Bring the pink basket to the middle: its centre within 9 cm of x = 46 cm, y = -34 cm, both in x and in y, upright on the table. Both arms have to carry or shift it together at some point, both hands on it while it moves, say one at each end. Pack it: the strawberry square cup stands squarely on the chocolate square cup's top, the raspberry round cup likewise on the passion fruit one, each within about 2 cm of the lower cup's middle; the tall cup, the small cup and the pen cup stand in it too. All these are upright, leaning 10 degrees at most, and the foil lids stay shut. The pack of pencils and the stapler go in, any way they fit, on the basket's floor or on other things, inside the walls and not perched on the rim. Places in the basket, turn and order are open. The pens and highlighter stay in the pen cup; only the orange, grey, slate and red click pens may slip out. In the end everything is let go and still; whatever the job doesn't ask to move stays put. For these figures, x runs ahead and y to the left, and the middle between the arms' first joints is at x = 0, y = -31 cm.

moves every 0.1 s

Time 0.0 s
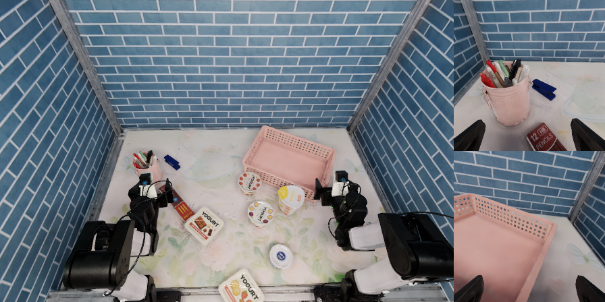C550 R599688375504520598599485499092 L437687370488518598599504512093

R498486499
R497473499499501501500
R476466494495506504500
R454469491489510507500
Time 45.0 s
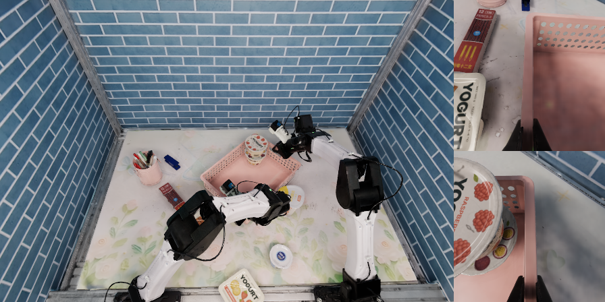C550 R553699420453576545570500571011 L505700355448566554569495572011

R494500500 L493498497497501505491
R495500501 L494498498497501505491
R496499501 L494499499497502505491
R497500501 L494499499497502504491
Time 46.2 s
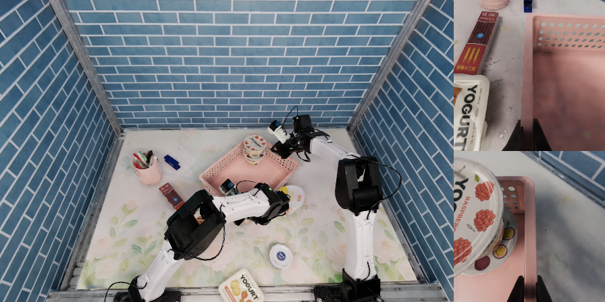C550 R552699420452575545569500572011 L503700355446566553569498573011

L498500498
L498500498
L498500498
L498500498
L499499498
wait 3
R502500500500500500534 L499499499499501501534
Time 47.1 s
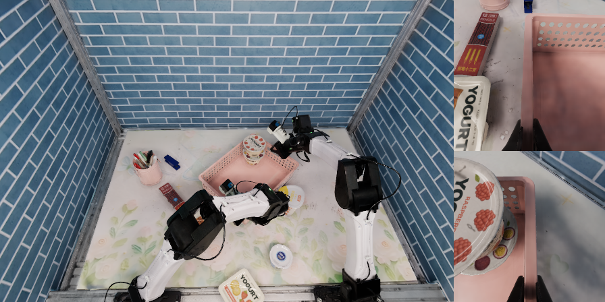C550 R551699420452575546569500573016 L503700354445565553570501572015

R502500500500500500534 L500499499499501501534
R503500499499500500524 L503499501502498497525
R509502499498502500500 L513499508509495488500
R511503499497503500500 L515500509510494487500
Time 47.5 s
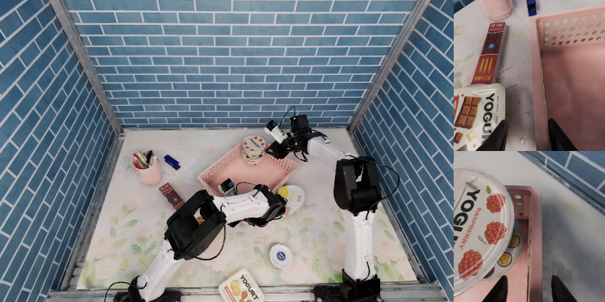C550 R548698420450573546567499575044 L499700352441563550572514568044

R510503498497502500500 L515500509510495487500
R509486498497502500500 L514484508509495488500
R507470497497502500500 L512469508508496489500
R503441498 L492452509503498489524
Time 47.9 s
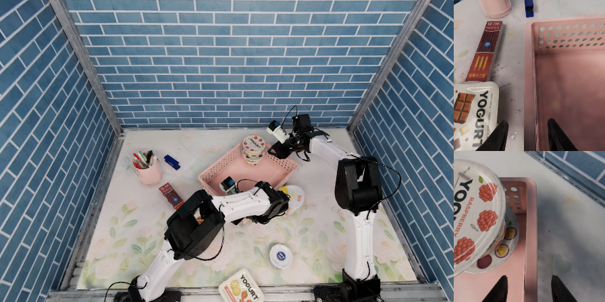C550 R551698419451575544568501574044 L502697353443565551571507570044

R500414500 L470440508499499489524
R492409484506496497500 L441451512493500487515
R485419464507491494500 L424469516489502486500
R474452436510484488500 L421502517486505486500
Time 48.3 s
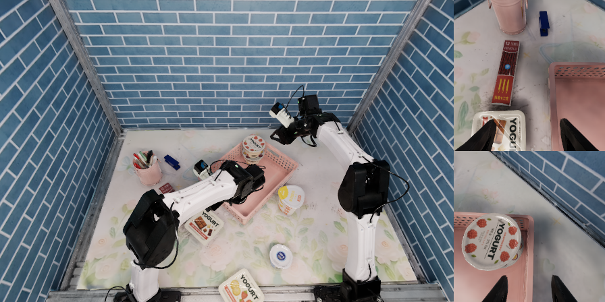C550 R550675420450573547566497575044 L485681356449573545568502573069

R462472423516478484500 L431522521487508485500
R456486417521474481495 L447540523489511484500
R456482428528473481495 L457548527492512483500
R458477438533473483495 L473545527497511485500
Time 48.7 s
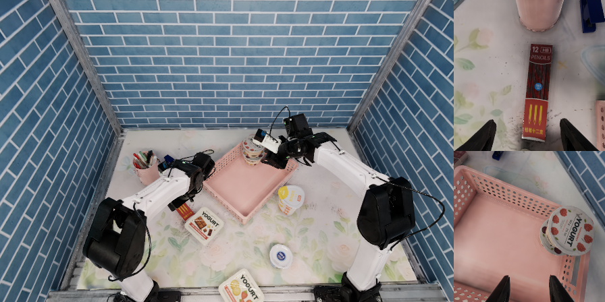C550 R536674389450577539541482589040 L457691356458586528568509573069

R460475442534474484500 L484538528501510486500
R461480442534474484500 L499519526506509490500
R461486441533475485500 L507508523507507492500
R462497441531476485500 L509502519507504495500
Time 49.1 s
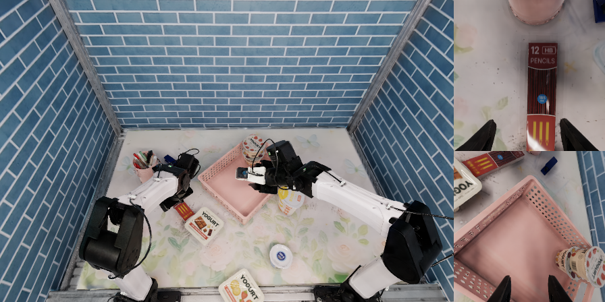C550 R520675361447574541501452588037 L452700359469591527574506567069

R463504444530478486500 L506501515506502496500
R464512447530479487500 L504501513506500497500
R464516449530480488500 L503501513506500498500
R465517452529481490500 L502501511505499498500
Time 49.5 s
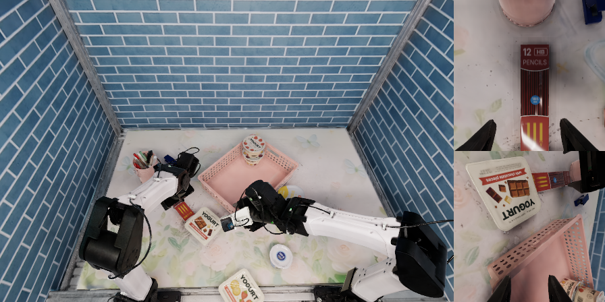C550 R509686337446574541466437570037 L453700361471591530575502566069

R463515454529482492500 L501501507504499499500
R467510465525486494500 L500502504
R473510474522490495500 L500502501
R484500492516496499500
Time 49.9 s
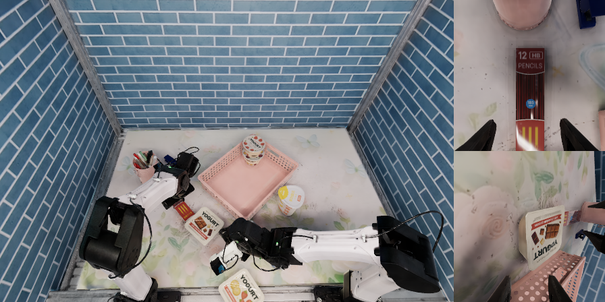C550 R500694322444572542448431549037 L453701363472591532575500566069

R492492503512501502500
R496487509508503503500
R498488508506503503500
R499490506505503502500
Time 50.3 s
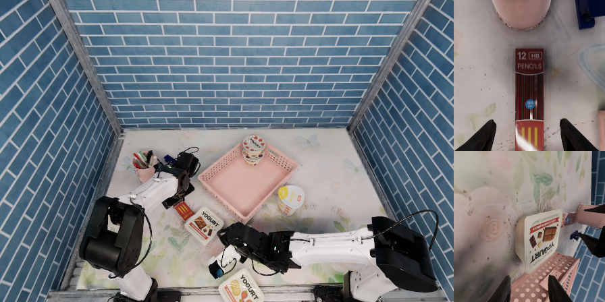C550 R498694321444569546447427544037 L453701363472590532575500566069

R499490506504503502500
R499492504503502502500
R498493502
R498494501
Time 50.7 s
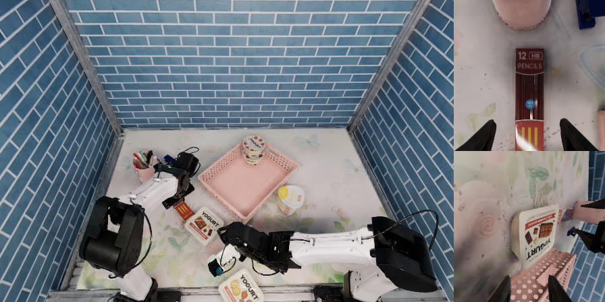C550 R498694323444567549448426543037 L453701363472590532575500566069

R498495500
R498496499
R498496499
R499496499
R499496500
R499496500
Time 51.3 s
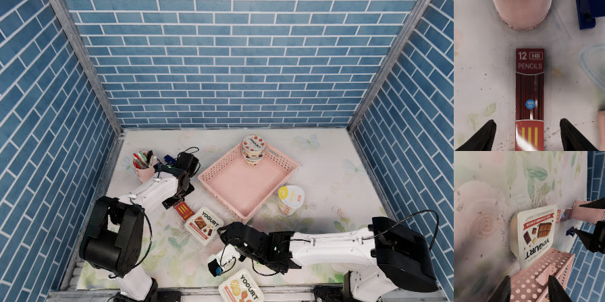C550 R498693323444567549449425542037 L453701363472590532575500566069

R499497500
R499498500
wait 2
L500512502
L501521503
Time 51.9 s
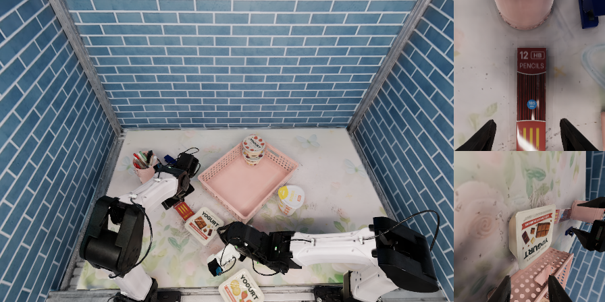C550 R498692323443566549449425542037 L453703362471591531575501566069

L502526504
L503522508
L504514511504501498500
L504510512505501498500
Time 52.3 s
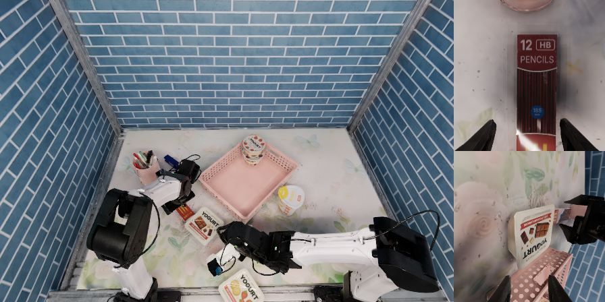C550 R498692323443566549449425542037 L453711361470591528575504566069

L504506511505501498500
L503505509504501498500
L503505508503501499500
L503506507503501499500
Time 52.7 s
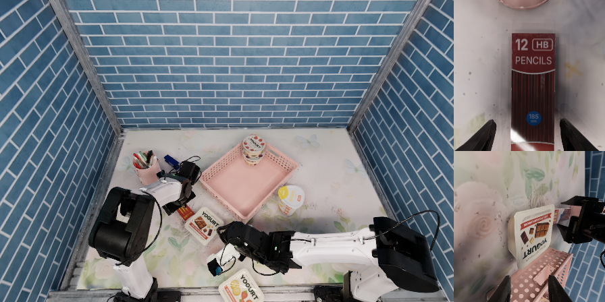C550 R498692323443566549449425542037 L453713362471591530575502566069

L502508506
L502508506
L502504506
L502501507
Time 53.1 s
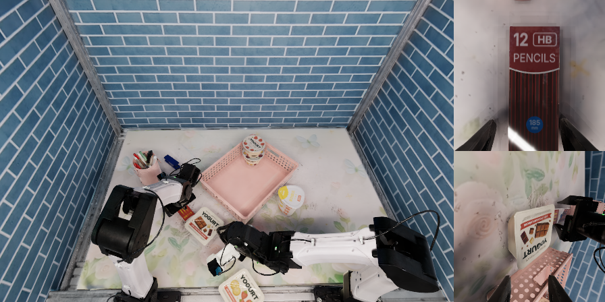C550 R498692323443566549449425542037 L453716362471591530575502566069

L502499506
L502498506
L502499505
L502499505
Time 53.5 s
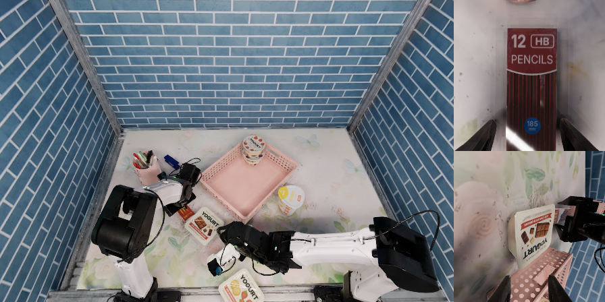C550 R498692323443566549449425542037 L453716363471591531575501566069

L501499504
L501499503
hold
hold
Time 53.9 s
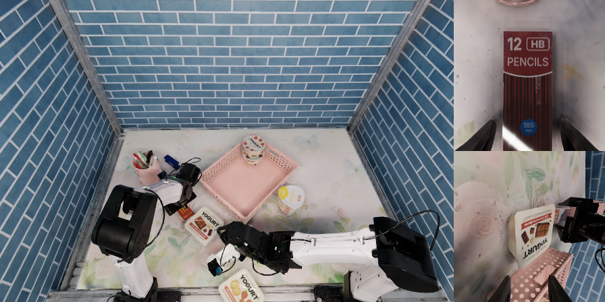C550 R498692323443566549449425542037 L453716364471590532575500566069

hold
hold
L500500500500500500464
L500500500500500500464
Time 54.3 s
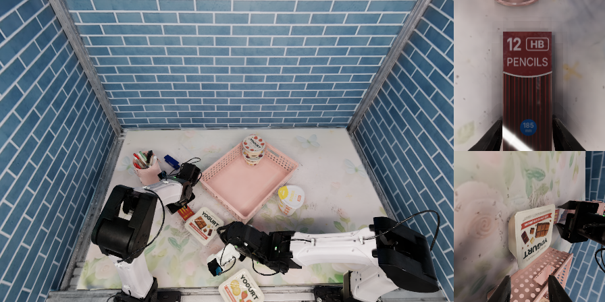C550 R498692323443566549449425542037 L453716364472590532575500566049

L500500500500500500480
L500500500500500500490
L500500500500499500490
L500500500500500500490
L500484500
L500469499
L500449500
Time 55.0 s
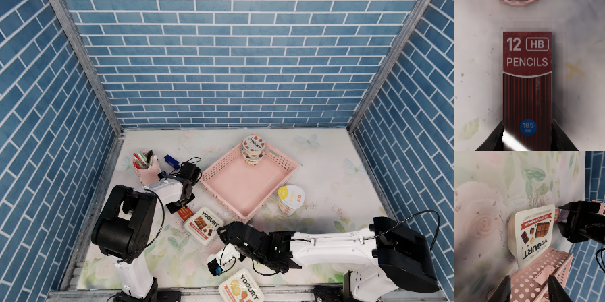C550 R498692323443566549449425542037 L453715363471591530575502566044

L501432502
L506421503503503498490
L510420499501507499490
L523422496498518500490
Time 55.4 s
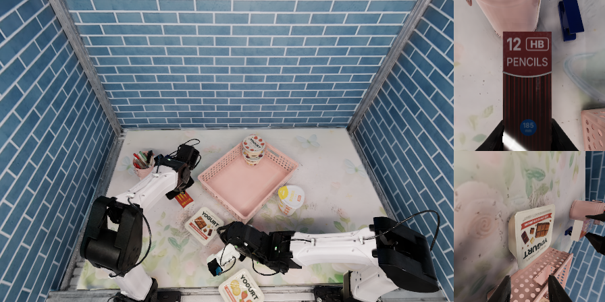C550 R498692323443566549449425542037 L455692367472589535577499564044

L536421496497529501490
L549425496497538501490
L553429497497543501490
L553445497497544501490
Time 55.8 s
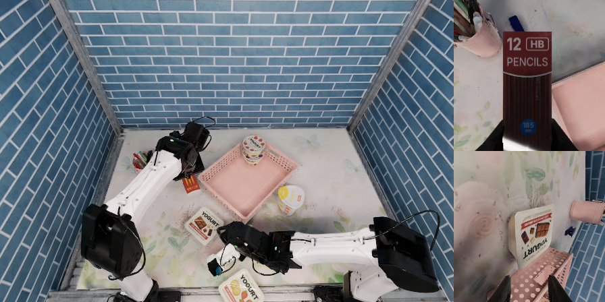C550 R498692323443566549449425542037 L467671370483589543592499539044

L554461499496545502490
L556483500495546502490
L558494501495547502490
L559502503497548501490
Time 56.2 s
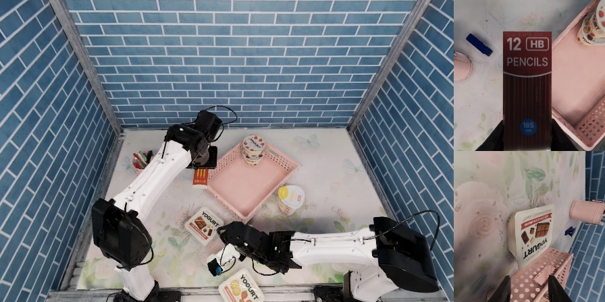C550 R498692323443566549449425542037 L484663372502591542600502492044

L562505505499549499490
L564518508501549497490
L567528511503549495490
L567541513504547494490
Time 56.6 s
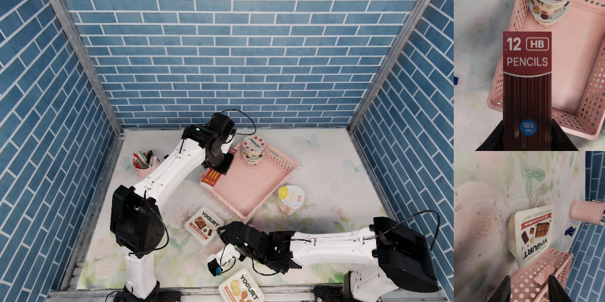C550 R498692323443566549449425542037 L497671374515593534589503454044

L566552512504546494490
L558549510504540494490
L551539509504534493490
L537514507505523492490
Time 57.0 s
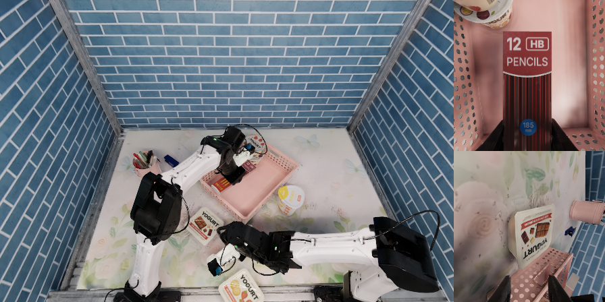C550 R498692323443566549449425542037 L511691376526594523566501424044

L527497505506515492490
L520486503505509492490
L518486501504506493490
L516487500503505493490
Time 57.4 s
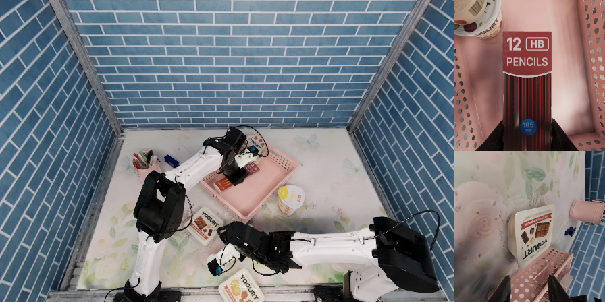C550 R498692323443566549449425542037 L513694378529593523558501419044

L515487500503504493490
L513487500502503494490
L509489500502502496490
L505490501502501497490
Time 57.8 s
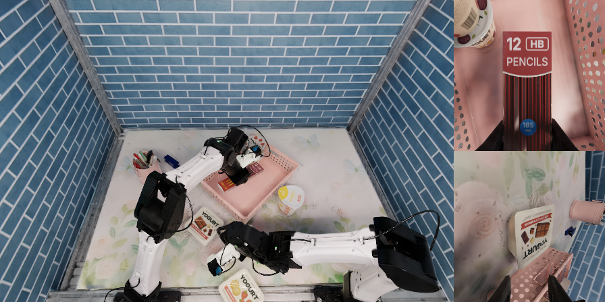C550 R498692323443566549449425542037 L517693377534592522556500417044

L502491502
L501491502
L500492502
L499492501
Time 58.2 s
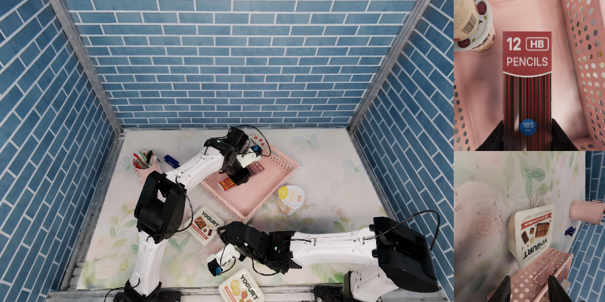C550 R498692323443566549449425542037 L518692377535591523555499416044

L499493501
L499495501
hold
hold
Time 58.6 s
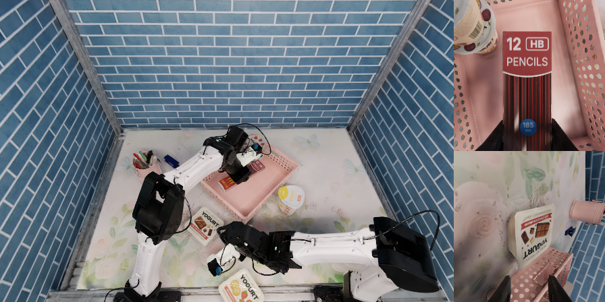C550 R498692323443566549449425542037 L518690378536590524555500416044

L499502500
L499502500
L499502500
L499502500
L499502500
L499502500
L499502500
L499502500
L499517501
L499532501
L499545500
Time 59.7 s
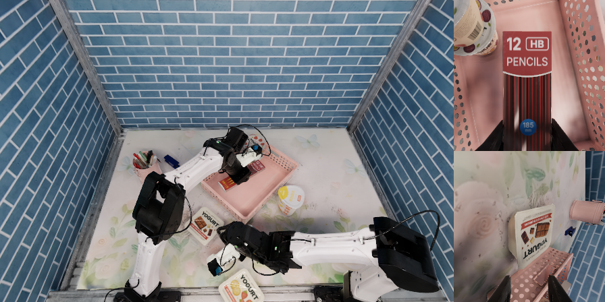C550 R498692323443566549449425542037 L518693378537590525555501416044

L498543499
L500539501
L501537503
L500541501
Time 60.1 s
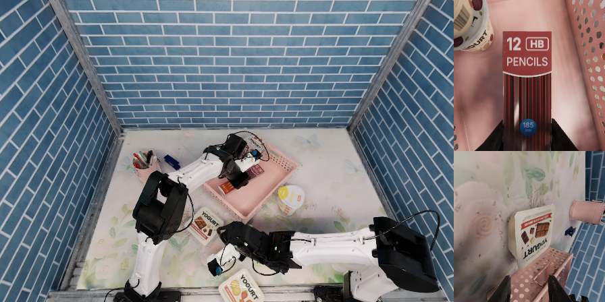C550 R498692323443566549449425542037 L518699378538589526555501416044

L498543499497500503490
L497540498497500503490
L497535498497500502490
L497532498497500502490
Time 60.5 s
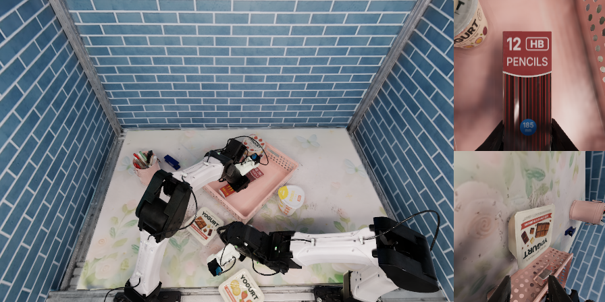C550 R498692323443566549449425542037 L518704379538589526555501416044

L497532497497500503490
L497533496496500503490
L496534495496500503490
L495532494496500503490
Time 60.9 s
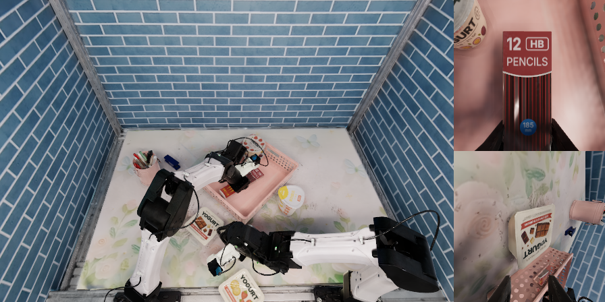C550 R498692323443566549449425542037 L519707379538589527555502416044

L495529494496500503490
L495526494496500503490
L495525495496500503490
L495525494496500503490
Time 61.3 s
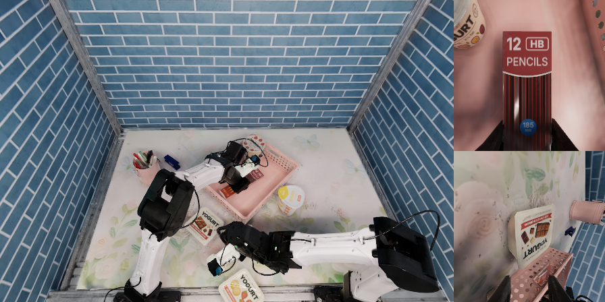C550 R498692323443566549449425542037 L519708379538588527555502416044

L495525494495500503490
L496522493496500503490
L497514495497500502490
L499504498
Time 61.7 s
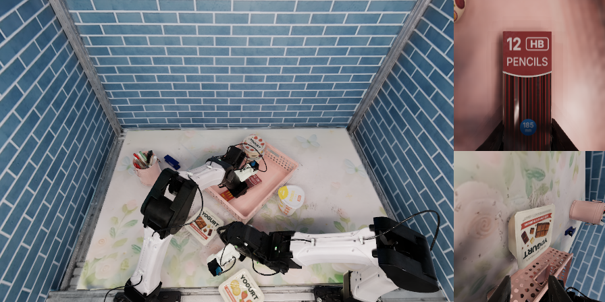C550 R498692323443566549449425542037 L518714377536591523555500416044

L500498502
L501497502
L501497501
L501497501
L501497501
L501497502
L501497501
L501498501
L501497501
L501498502
L500498502
L500498501
L501498501
L501498501
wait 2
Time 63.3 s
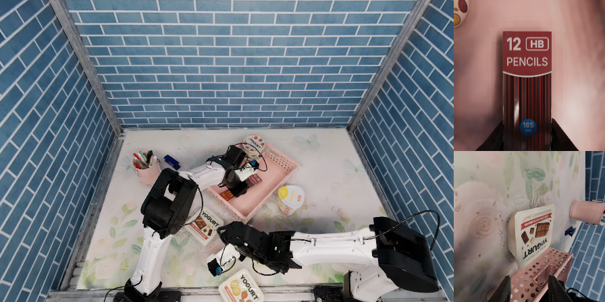C550 R498692323443566549449425542037 L518714378536590524555500416044

hold
hold
L500500499500500500517
L500501499500500501517
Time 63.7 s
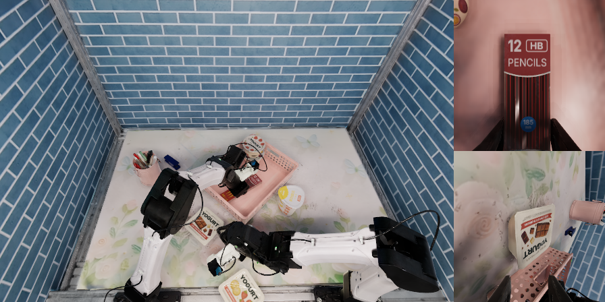C550 R498692323443566549449425542037 L518714378536590524555500416054

L499501499500500501512
hold
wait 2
R496510503 L499485499
R493520507500501500500 L499470499
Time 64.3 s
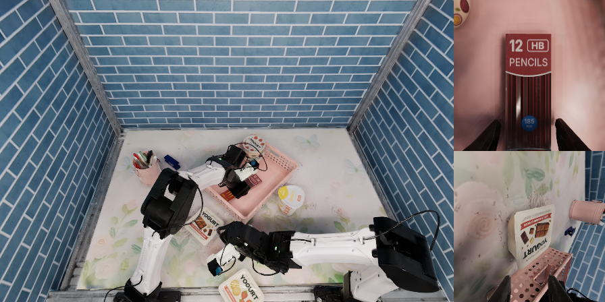C550 R497692323443566549449425542037 L518713378535591524555500417060

R491526507 L499449498
R493529507 L498433497
R496523505 L482435502501490499500
R498519504 L465446507501479500500
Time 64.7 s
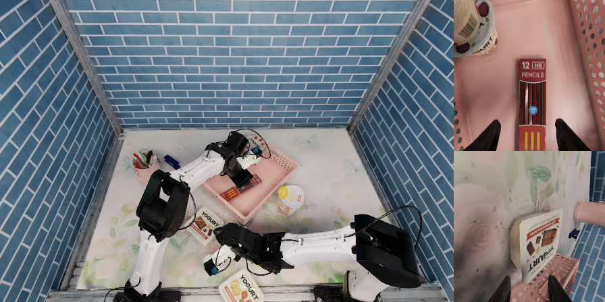C550 R495698324444566549449425542037 L519698381536589527556502417060

R498518504 L448469510499468500495
R498518505 L437483518499460501495
R497517506 L433493520499457501495
R496514506 L434496521500455500500
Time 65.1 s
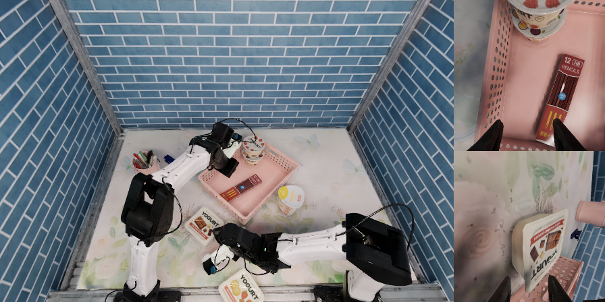C550 R494702326444566550450425543037 L501688387524589539582503444054

R494512506 L437496521501455499500
R492509507 L437494522503454499500
R490508507 L437494524504454499500
R490508508 L436495524505454499500
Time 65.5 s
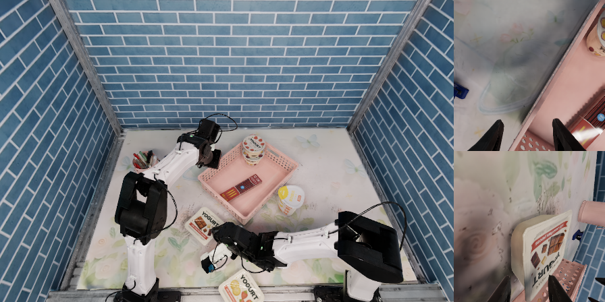C550 R492703327444566550450425543037 L483688394505588547599504483054

R493508506 L436499525505453499500
R496507504 L436504526505453499500
R498506501 L436515526504453500500
R498506501 L435526523502453500500
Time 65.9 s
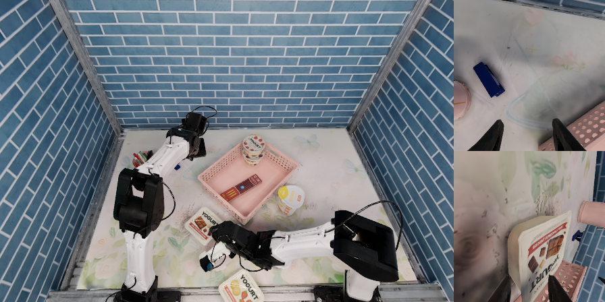C550 R491704328444566550450425543037 L465687404485585550596501528054

R498506501 L436532520501454501500
R499506501 L437533519501455501500
R499503501 L445529514501461501500
L454525509501466501500
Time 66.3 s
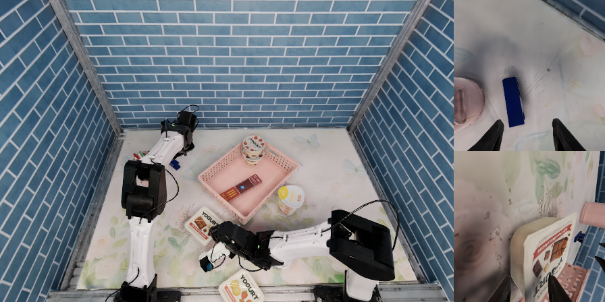C550 R491705328444566549449425543037 L448696412467584542577499564054

L469517500499477502500
L482511496499486502500
L490508492498492503500
L492507493497495503500
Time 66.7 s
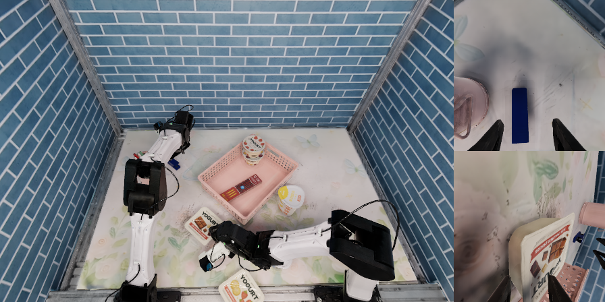C550 R491705329443566549449425542037 L444698414462584539568497573054

L493507493497496503500
L493507493497497503500
L495507495497498502500
L496507496497499502500
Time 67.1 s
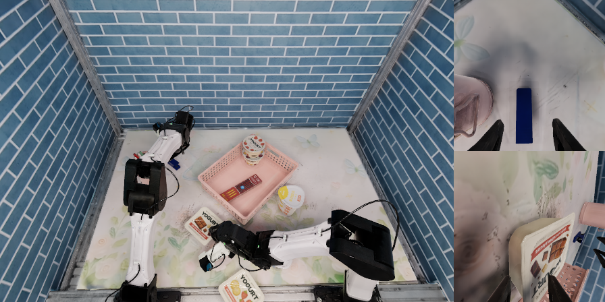C550 R491705329444566549449425542037 L443698413459584537566499575054

L497507497
L498504498
hold
L500498501
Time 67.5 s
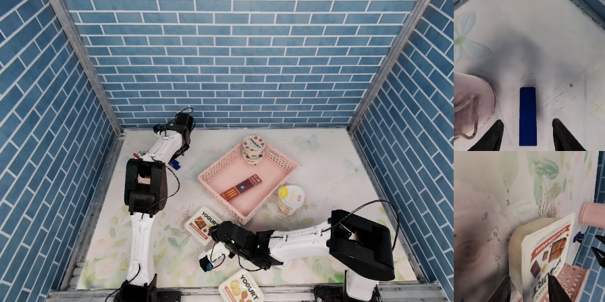C550 R491705329444566549449425542037 L442700412458584535566501575054

hold
L500498501
L500498501
L500498501
L500498501
L500498501
L500498501
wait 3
R500501500500501500463
R500501500500501500463
R501500500500501500485
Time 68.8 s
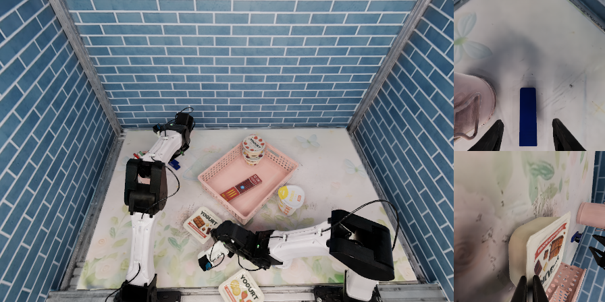C550 R490704329443565550450424542006 L442700412458584535566501575054

R503504498500501498495
R503505498499501498495
R503505498499500498495
R504490499
